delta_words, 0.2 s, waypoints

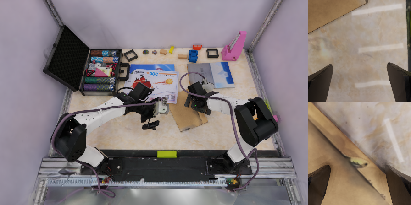R 219 934 476, 17 85 50, 92 4 -39, 88. L -13 848 367, 68 73 -6, -8 -1 -100, 88. Camera 953, -2 88 48, 100 2 0

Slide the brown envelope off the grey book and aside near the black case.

R right 10 down 3 near 11 tipnear 3 cw 1 tipright 2
